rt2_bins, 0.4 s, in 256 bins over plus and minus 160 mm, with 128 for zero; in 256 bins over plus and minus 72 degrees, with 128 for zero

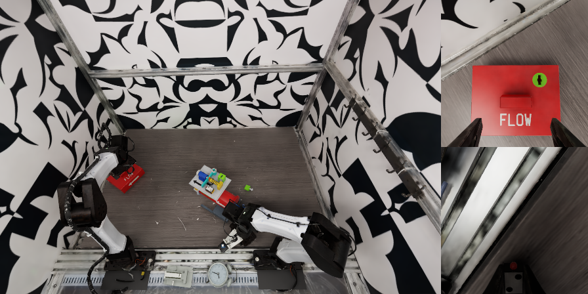R 78 -152 15, -9 12 -99, 81 59 -1, 19. L 385 420 108, 27 41 -87, 84 -54 0, 71. Camera -133 -87 921, 62 1 -78, 0 -100 -2

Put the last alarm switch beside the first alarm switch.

0 135 144 190 128 128 127 255 128 128 128 128 128 128 52
